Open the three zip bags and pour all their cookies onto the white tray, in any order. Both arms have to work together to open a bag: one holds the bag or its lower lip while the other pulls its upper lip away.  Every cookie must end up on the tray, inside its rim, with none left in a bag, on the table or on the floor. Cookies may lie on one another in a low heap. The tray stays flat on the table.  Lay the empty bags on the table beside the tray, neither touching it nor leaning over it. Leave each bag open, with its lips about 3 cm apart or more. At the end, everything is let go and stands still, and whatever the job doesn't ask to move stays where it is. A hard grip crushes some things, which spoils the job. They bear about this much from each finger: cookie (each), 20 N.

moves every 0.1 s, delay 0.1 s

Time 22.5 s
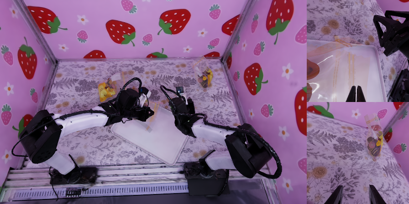C557 R549694383525542587595472487038 L505696359569564534570452447002

R496472548505500536500 L497518504510493518498
R488474537506497528500 L495513504507494514498
R489472537507497528500 L493513503506495514498
R492469541508498529500 L491516503505495515498
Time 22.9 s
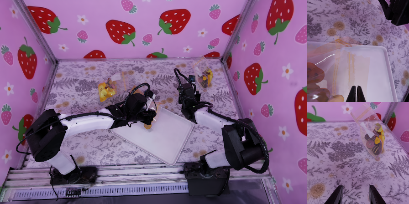C557 R554695392522553582597492479038 L508697359561567542576464446002

R490467538509498524500 L492516502504496513498
R494465542510499525500 L492516500504496513498
R495465544509500527500 L491515500504496514498
R491465540510498523500 L491514501503496513498
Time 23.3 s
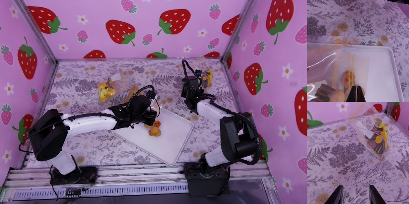C557 R558695400519559579596506472038 L508698359556569546579472446002

R496464542510500524500 L491515500503496513498
R496465544509500525500 L490516500504496514498
R493465540510499522500 L489517500503496513498
R498464543510500523500 L490516500503496514498
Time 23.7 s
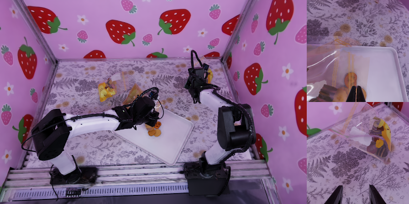C557 R564694410515565575589524462038 L510698359550571550582480446002

R499465544509501525500 L489516501504495515498
R495464541510499520500 L489515501503496514498
R499464543510501522500 L488515500503496515498
R499465544508501523500 L487516500504496516498
